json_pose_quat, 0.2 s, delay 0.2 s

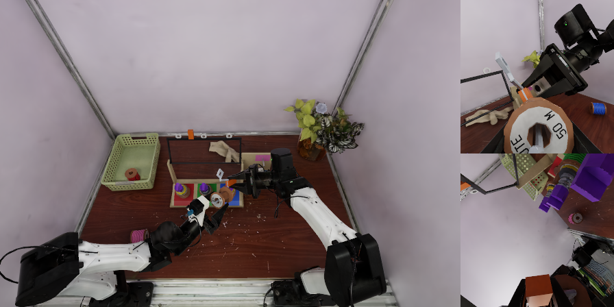R 296 -70 252, 17 94 -31, -66 -13 -74, 21. L 222 -25 255, 72 -68 11, -68 -73 -6, 54. Camera -112 -68 900, 63 0 -77, -1 -100 -1
{"right": {"position": [0.296, -0.070, 0.252], "rotation": [0.569, -0.737, 0.334, 0.146], "gripper": 0.021}, "left": {"position": [0.222, -0.025, 0.255], "rotation": [0.254, 0.614, -0.264, 0.699], "gripper": 0.054}}

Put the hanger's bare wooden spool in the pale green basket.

{"right": {"position": [0.296, -0.070, 0.251], "rotation": [0.567, -0.738, 0.335, 0.145], "gripper": 0.000}, "left": {"position": [0.198, -0.006, 0.270], "rotation": [0.253, 0.617, -0.266, 0.697], "gripper": 0.013}}
